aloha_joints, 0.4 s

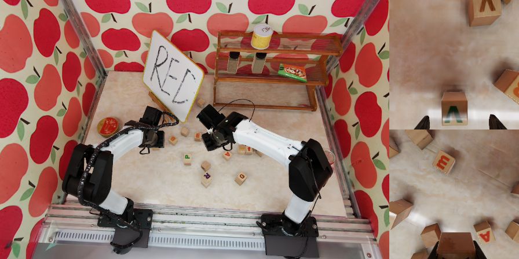R joints 48 103 82 -52 7 20, 281 -17 124, 28 14 -95, 45 -89 0, 30. L joints -17 88 49 -32 -6 -18, 308 229 58, 33 1 -94, 4 -100 0, 55. Camera -149 27 955, 50 3 -86, 5 -100 -1
[-0.295, 1.540, 0.860, -0.564, -0.106, -0.312, 0.58, 0.839, 1.797, 1.427, -0.905, 0.115, 0.356, 0.31]

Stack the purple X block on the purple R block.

[-0.295, 1.540, 0.860, -0.564, -0.106, -0.312, 0.58, 0.968, 1.661, 1.347, -0.945, 0.124, 0.379, 0.17]
